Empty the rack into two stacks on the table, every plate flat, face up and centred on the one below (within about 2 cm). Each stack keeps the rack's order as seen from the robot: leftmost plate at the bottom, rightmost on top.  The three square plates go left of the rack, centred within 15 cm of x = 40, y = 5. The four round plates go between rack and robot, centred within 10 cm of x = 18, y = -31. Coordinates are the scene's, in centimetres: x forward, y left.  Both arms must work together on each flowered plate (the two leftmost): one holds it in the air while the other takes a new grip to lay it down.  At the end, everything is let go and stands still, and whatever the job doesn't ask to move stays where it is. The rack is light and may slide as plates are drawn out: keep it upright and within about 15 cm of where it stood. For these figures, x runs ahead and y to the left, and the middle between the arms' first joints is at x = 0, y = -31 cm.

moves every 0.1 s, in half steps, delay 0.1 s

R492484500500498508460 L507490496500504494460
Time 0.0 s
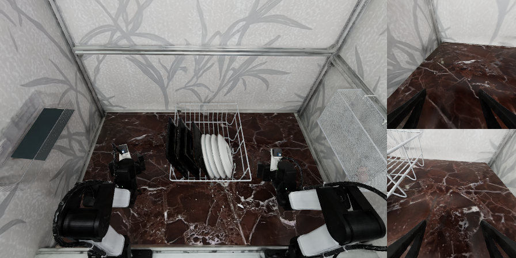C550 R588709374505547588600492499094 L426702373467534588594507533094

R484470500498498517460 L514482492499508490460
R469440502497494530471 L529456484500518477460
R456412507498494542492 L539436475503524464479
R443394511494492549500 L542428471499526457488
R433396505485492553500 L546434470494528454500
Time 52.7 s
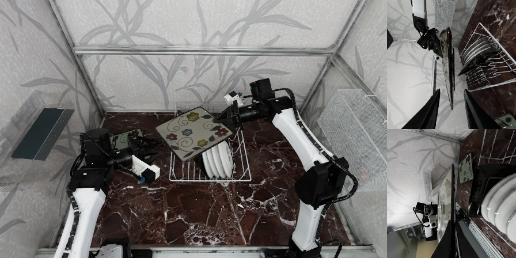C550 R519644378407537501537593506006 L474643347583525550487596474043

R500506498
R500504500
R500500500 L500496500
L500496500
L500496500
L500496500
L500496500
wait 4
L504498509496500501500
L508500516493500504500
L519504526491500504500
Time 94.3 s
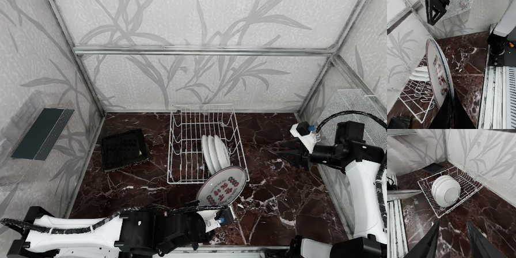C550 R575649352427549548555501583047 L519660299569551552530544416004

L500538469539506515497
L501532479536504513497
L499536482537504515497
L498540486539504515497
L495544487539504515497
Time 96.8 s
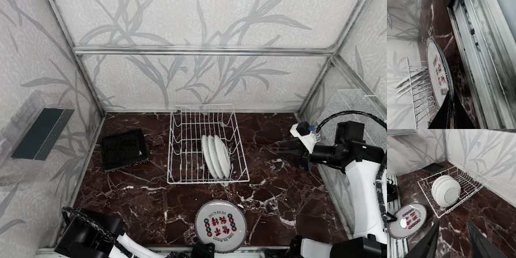C550 R575649352427549548555501583047 L519710289552559561476579444004

L480492528518494506497
L480492528518494506497
L478492528518494506497
L478492528518494506497
L482490525518494506497
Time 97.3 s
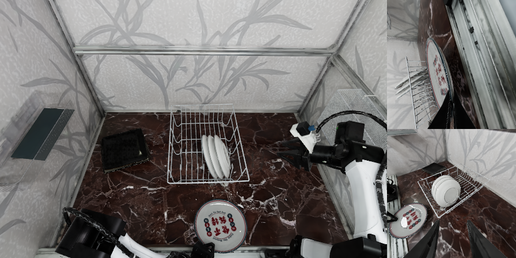C550 R575649352427549548555501583047 L519710289552559562475579444004

L487488522515494502497
L491488515513496501497
L492492510508496500497
L495494505
L497496503
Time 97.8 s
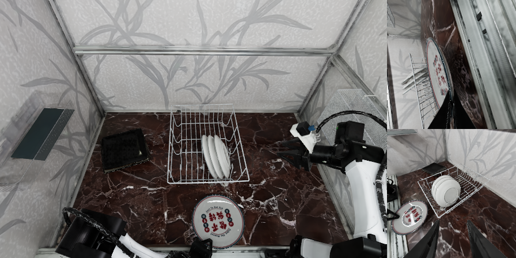C550 R575649352427549548555501583047 L517709292549555567475583450004

L498498500
L500500498
hold
L502508501
L505518505
L509534510
L515546511
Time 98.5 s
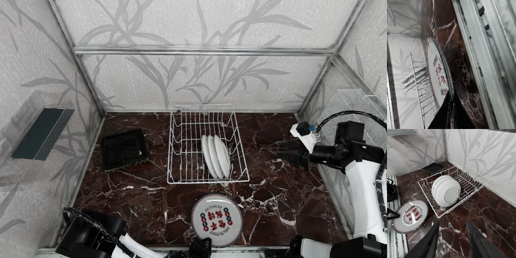C550 R575649352427549548555501583047 L516710293549555568476583450004

L516550506
L518540499495504497497
L519526493495504495497
L518520491494504493497
L514518490495504495497
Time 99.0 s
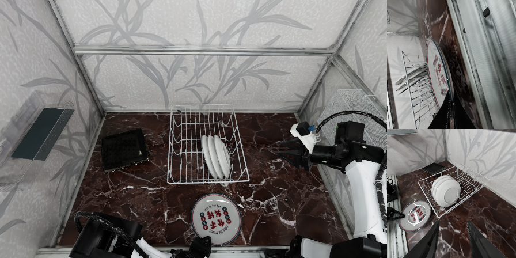C550 R575649352427549548555501583047 L517716296548554569476584451004

L510516491496504499497
L508514492496504499514
L510514491496504499510
L508514492494504501507
L506520490493506504500
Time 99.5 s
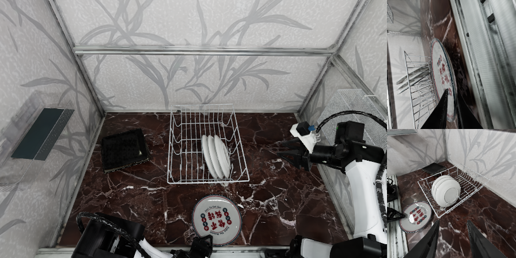C550 R575649352427549548555501583047 L518716296549552570479585452014

L503520489493506506500
L504518491493506506500
L502514491493506504500
L498504484494504501500
L491494480
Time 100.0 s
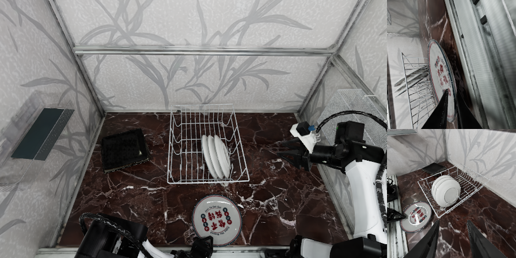C550 R575649352427549548555501583047 L518718295549554569476584451014

L480482470
L472470464
L474454470491492490514
L474442480487484481514
L476436496480476472509
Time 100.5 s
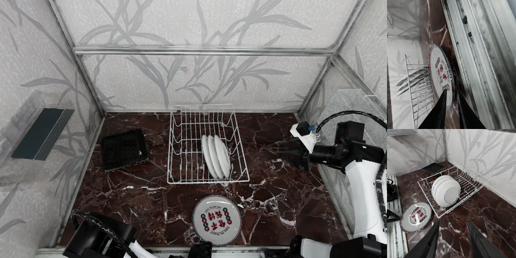C550 R575649352427549548555501583047 L517714289552555565478582448023

L477434506476474469500
L477438516473472466500
L478442520471472466500
L479450524467474467500
L482456525465476470500
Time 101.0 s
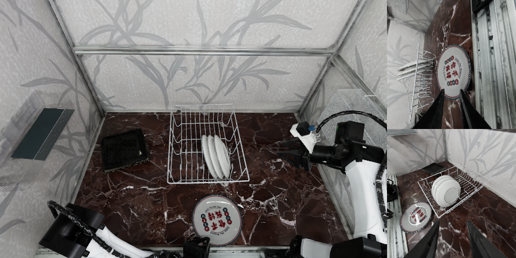C550 R575649352427549548555501583047 L514700290556553564508574433027

L486462533463478470500
L489466536461480471500
L495472545459480469500
L500478549459482467500
L508484554460484465500
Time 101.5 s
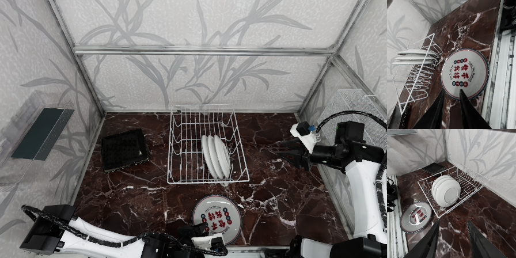C550 R575649352427549548555501583047 L512692300556553563533556424027

L514484556461486461500
L518484553462490458500
L521484550464492458500
L523478550466492455500
L526476551465490453500
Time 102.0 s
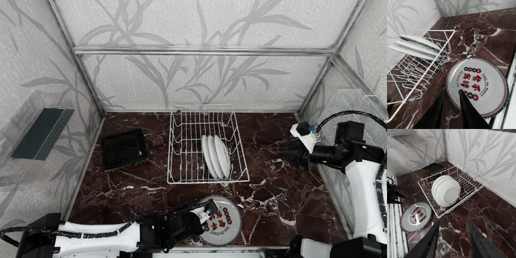C550 R575649352427549548555501583047 L512689316558553562555530422027

L524474552465490451500
L526470551466488449500
L526462551468488446500
L526454551467488444500
L523448550470488446500
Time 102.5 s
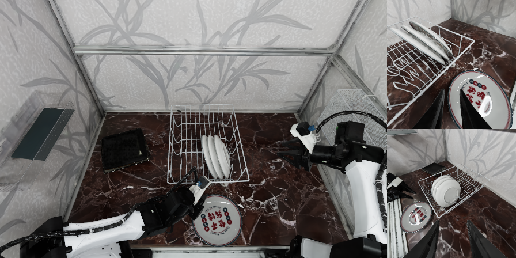C550 R575649352427549548555501583047 L511689329561551561571500429027

L523444548471488445500
L522444546471488445500
L518446547470488446500
L514446548468488446500
L512446546468486446500
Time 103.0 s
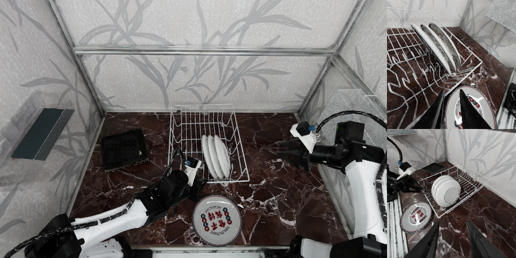C550 R575649352427549548555501583047 L510684341564546561576468444027

L511448543468488448500
L513452536471490452500
L515456525477494460500
L516458521482496463500
L515460517485498467500
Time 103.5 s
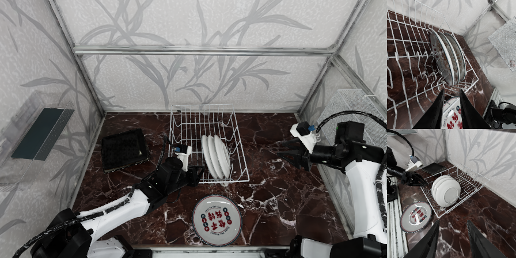C550 R575649352427549548555501583047 L509681350567542561572440464027

L511462520486498471500
L513462517489498472500
L513462511492500477500
L515464511495500479500
L514466513493500479500
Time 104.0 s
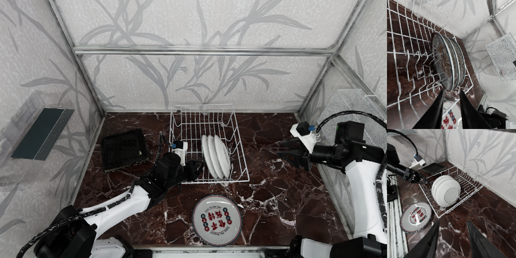C550 R575649352427549548555501583047 L509679353568541561566430473027

L513468517493500479500
L514468513496502483500
L514468507500504485500
L515470500503506489500
L513470501504506491500
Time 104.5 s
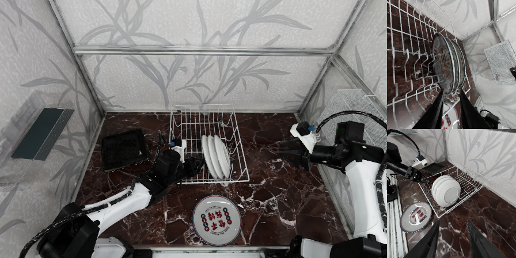C550 R575649352427549548555501583047 L509679355568540561563425478028

L513472501504506491500
L513472501504506491500
L511474501504504493500
L506482500503502495500
L504490501
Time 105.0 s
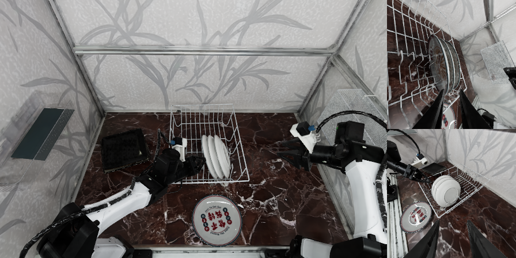C550 R575649352427549548555501583047 L510676356571537560560423476028

L502496500
hold
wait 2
L506504509501498498500
L513508519501494496500
L523518533500492494500
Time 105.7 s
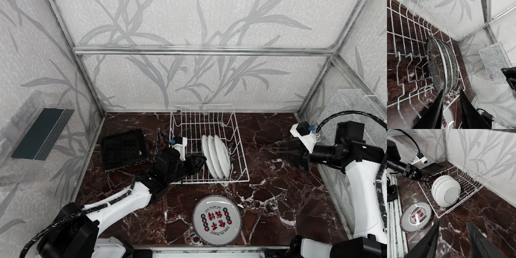C550 R575649352427549548555501583047 L511675357571535560559422476028

L527524542499492494500
L529522542501494496500
L528516538503496495500
L522510527505496497500
L516506521503496497500
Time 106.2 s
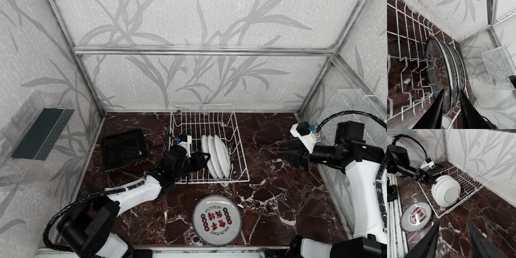C550 R575649352427549548555501583047 L515681363571535561557421479028

L509502512
L506500507
L503502503502498501473
L502506501500498502473
L498512500499496504489
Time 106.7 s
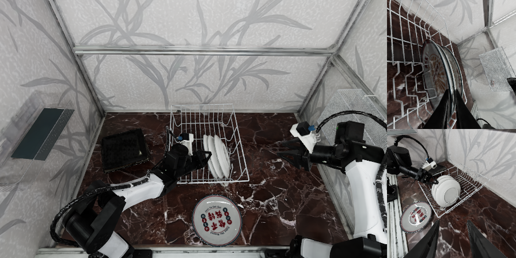C550 R575649352427549548555501583047 L518679365572532562555420477010

L498518499497496505493
L494518501497496505493
L494518501497496505493
L492508500498496507493
L487498499498496507493
L487480499497496513493
L488460501498496517493
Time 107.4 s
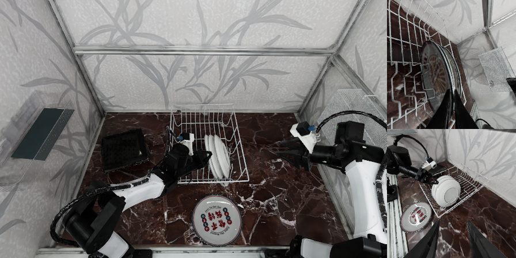C550 R575649352427549548555501583047 L518679365572532562556420477008

L473446501499498504493
L461434502503500489494
L447422501507500471494
L441410503510500458494
L442398500514498451494
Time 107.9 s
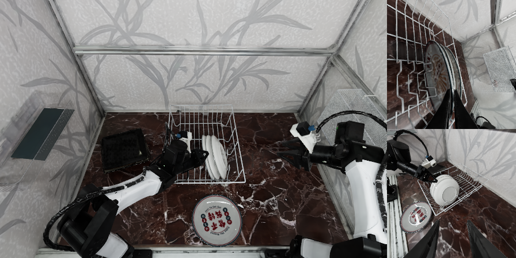C550 R575649352427549548555501583047 L512679365570539560558421482008

L451384500517498444494
L450364498521496447494
L445342494522496449494
L462344495523498453493
L483348496526500458493
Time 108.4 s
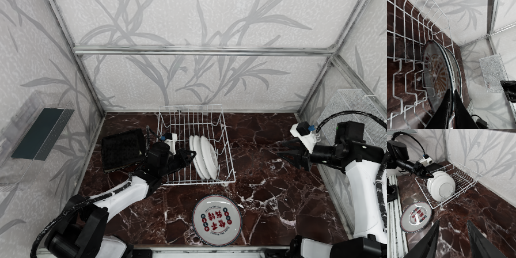C550 R575649352427549548555501583047 L499676365570533564549414491008

L493336487536506478494
L500348485537510482494
L501348489539510484494
L505356497543508481494
L493334496545508490494
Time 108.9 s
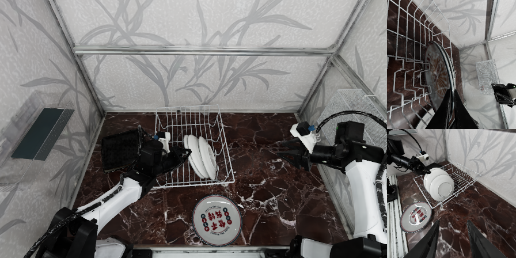C550 R575649352427549548555501583047 L497673363569534564548413494007

L493334496545508490494
L495338497545506489494
L500350500547506484494
L497334495553508497494
L497334497552508495494
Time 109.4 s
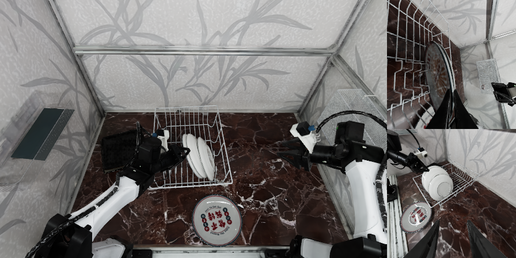C550 R575649352427549548555501583047 L496670362569537563552415494007

L499338496552506493494
L502346500552506487494
L503354503549504483494
L503354505549504483494
L503354505549504483494
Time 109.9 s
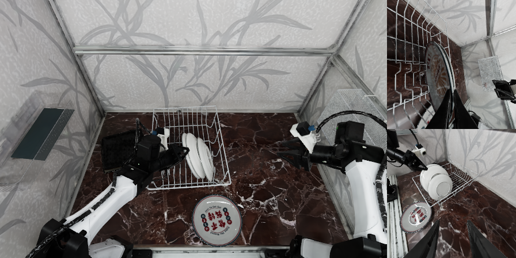C550 R575649352427549548555501583047 L495667361568539562556418491007

L498336499555506496494
L500352500550504495494
L506368490550508508494
L510400481547510521494
L516426467541514533494
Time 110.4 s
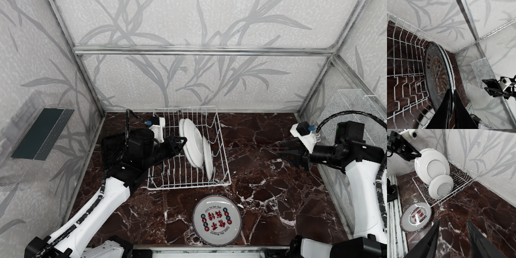C550 R575649352427549548555501583047 L493649361567529569559423476007

L523434455541516539494
L529440445542520541494
L531444444543520540494
L533452442543520540494
L534458442542520541494
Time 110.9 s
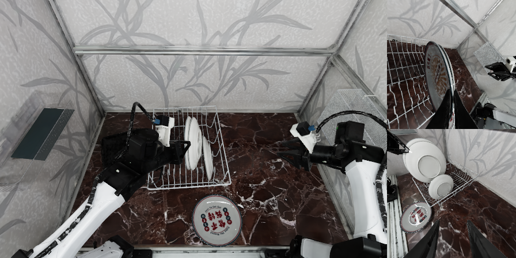C550 R575649352427549548555501583047 L498643349566536565573447456007

L536466441541520539494
L535470443541518537494
L535478443540518535494
L536482441540518535494
L524480467533512523494
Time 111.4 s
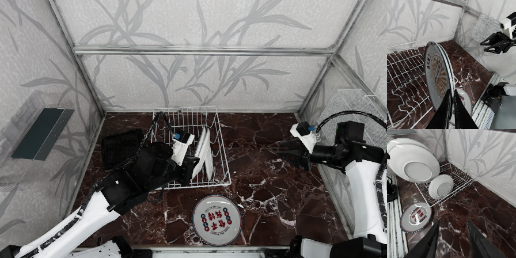C550 R575649352427549548555501583047 L505642333566545560574477436007

L527484468532512521494
L534490462532514521494
L531488469531510517494
L538494461531512517494
L534502464534510518494
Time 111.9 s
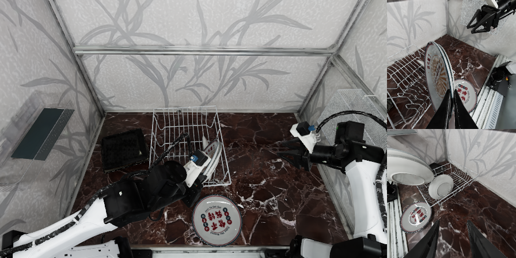C550 R575649352427549548555501583047 L511645320567551554563500422007

L526504479531504517494
L530516472532506519494
L531532469533506523494
L529538476533502523494
L531554469533504524494
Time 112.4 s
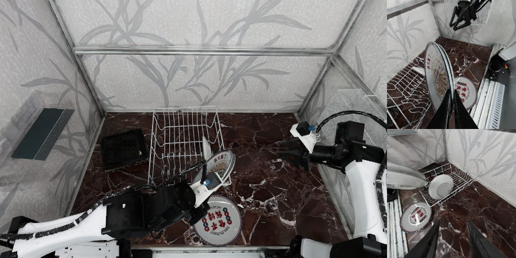C550 R575649352427549548555501583047 L515646309569550553552517416007

L531562469536504526494
L527554477535500522494
L529552476536502520494
L529552476540500519494
L522548482539498515494
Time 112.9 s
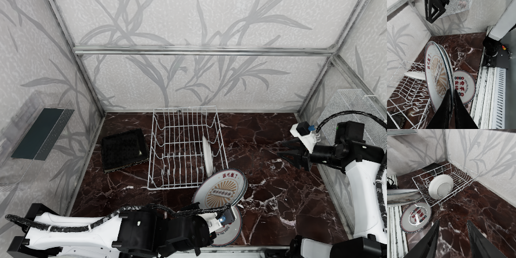C550 R575649352427549548555501583047 L519656297568554550535535413007

L520560480542500518494
L514568484544500520494
L510562491544496518494
L507570494544496520494
L503574497549498520494
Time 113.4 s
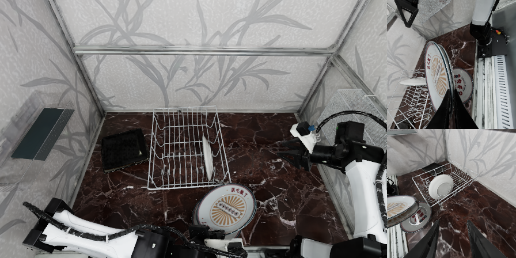C550 R575649352427549548555501583047 L524668287567555549517553417007

L498560509543494516494
L493568512546494519494
L488574518549494520494
L485568522548494519494
L479582530548494525494
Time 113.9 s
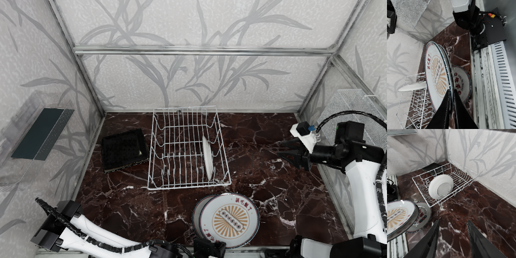C550 R575649352427549548555501583047 L525679282566556550504564423007

L473584538551494528494
L474574542548492525494
L467576548548492527494
L464566553546492525494
L463560557543492524494
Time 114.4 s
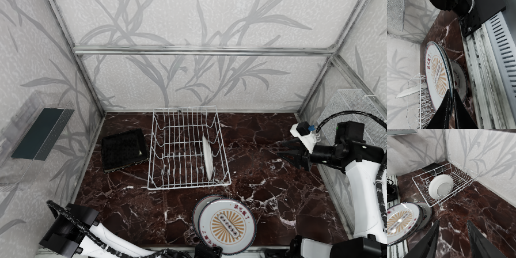C550 R575649352427549548555501583047 L524694282561559553488573432007

L461554558543490522494
L463544557539488517494
L463538555537486515494
L462532553535486514494
L462530553533484514494
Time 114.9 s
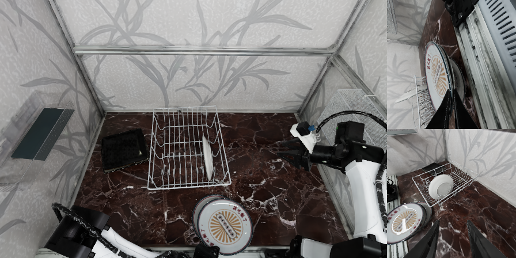C550 R575649352427549548555501583047 L522702284558560555479576439007

L460530554533484514494
L458532552533484514494
L456534553533486514494
L456532553531486515494
L459526550530484513494
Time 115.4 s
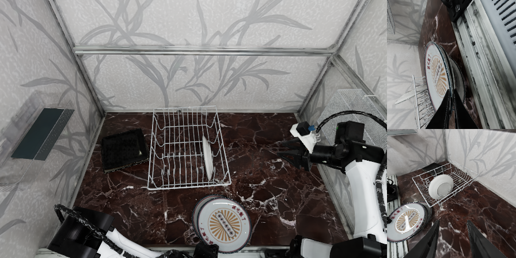C550 R575649352427549548555501583047 L521705287556561556476577441007

L462520545528484511494
L463518541527486509494
L463516541527486509494
L463516541527486509494
L461518541527484509494
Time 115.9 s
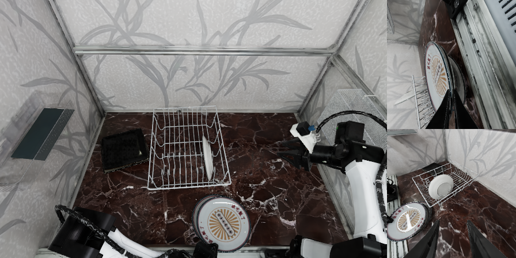C550 R575649352427549548555501583047 L521705287556561557475577442007

L463514541527484509494
L470500537524486504494
L480490528519488501494
L488486524516490500494
L492484518514490498494
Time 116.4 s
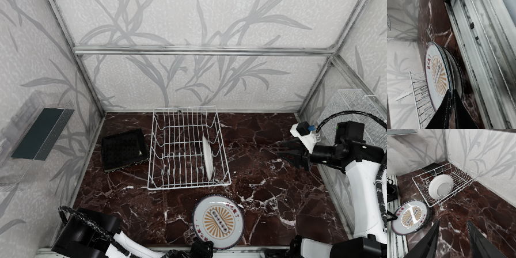C550 R575649352427549548555501583047 L518709290551559562473580446007

L494486516512492499494
L495490512510494499494
L498492507506496499494
L499494502
L500498500
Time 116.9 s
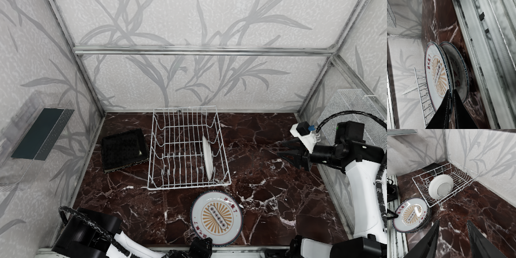C550 R575649352427549548555501583047 L517707292549556567475583450007

hold
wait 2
L506508500495500497494
L509518502492500494494
L513532503487500491494
L516546504482502488494
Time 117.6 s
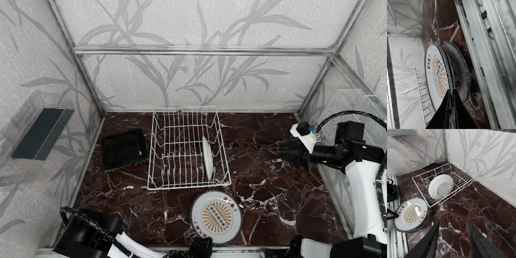C550 R575649352427549548555501583047 L517708293549555568477583449007

L513550501483504490494
L513548493483506492494
L514538484484508494494
L508538483483510498494
L502536485484510502494
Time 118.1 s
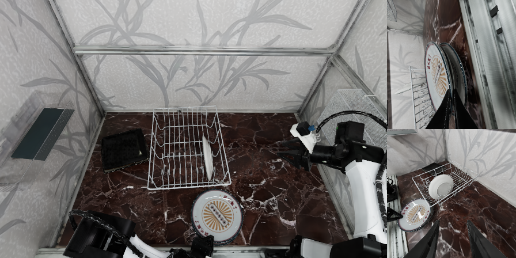C550 R575649352427549548555501583047 L519712295550552569484584448007

L498536484485510504494
L498534484485510506514
L496536485485510506506
L494536485486510508500
L494538483484512510500
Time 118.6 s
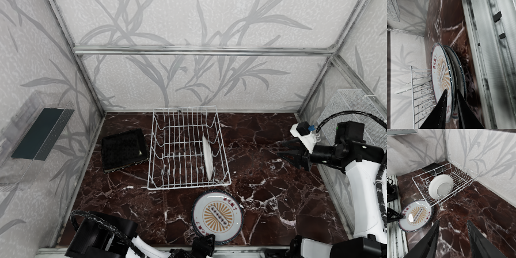C550 R575649352427549548555501583047 L520712295552551569487584448015

L494538483484512510500
L497532482484510508500
L502526483486510508500
L498516476487510505500
L490508470487510505500
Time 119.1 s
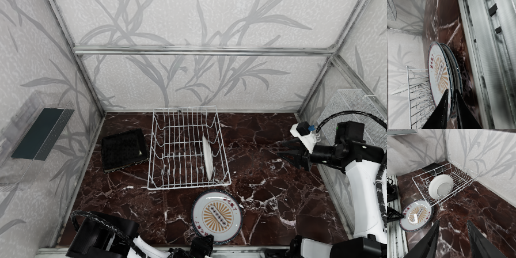C550 R575649352427549548555501583047 L519714295551552568485583447013

L481496459487508505500
L471486452487506505500
L472472449484500496515
L476462457480492487515
L482458472476484479509
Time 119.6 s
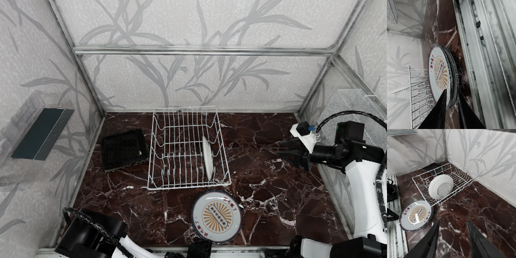C550 R575649352427549548555501583047 L516709289555554564488581442027

L485458481473478474500
L485458491470476471500
L488456493467476469500
L488456501465476470500
L491456506464476472500
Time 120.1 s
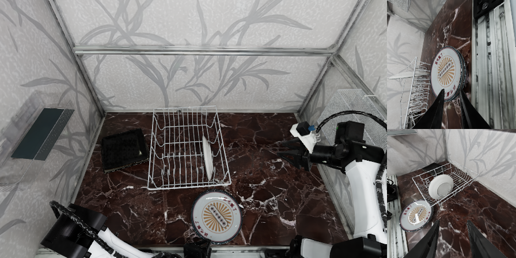C550 R575649352427549548555501583047 L516701288557552563511571431027

L490460517462476473500
L488464526458478474500
L488470534454480475500
L491474537452482475500
L494480541454486475500
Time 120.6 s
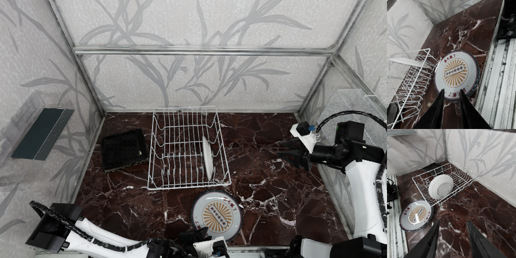C550 R575649352427549548555501583047 L514691296556551565540551424027

L498484540454490475500
L501484543456492472500
L504484547457494468500
L512488522466502474500
L513486519468504471500
